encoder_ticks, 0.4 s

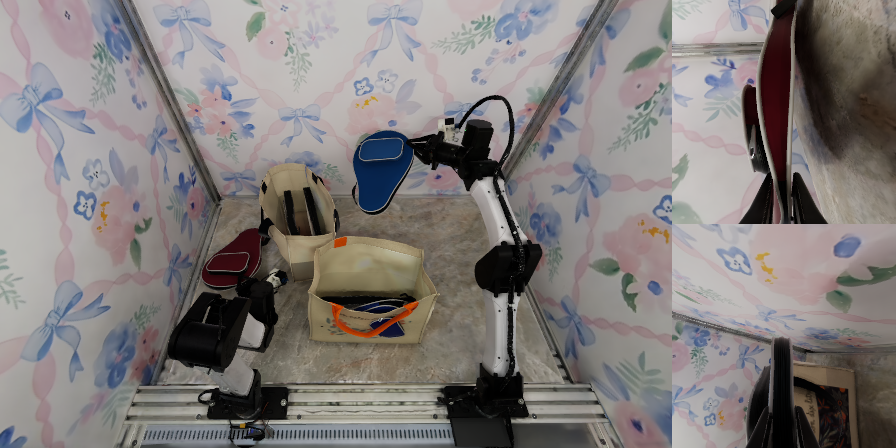R joints 3 136 146 -22 -50 60, 613 -147 370, 59 79 -14, 19 -31 -93, 16. L joints -9 93 10 62 -44 77, 320 368 83, 77 57 -27, -24 -14 -96, 14. Camera -112 80 900, 63 0 -78, 0 -100 0
2081,3596,3713,1794,1484,2730,16,1942,3108,2162,2758,1543,2921,14

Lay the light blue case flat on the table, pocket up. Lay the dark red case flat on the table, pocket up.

2067,3659,3659,1868,1456,2768,0,1936,3264,2148,2953,1547,2932,0
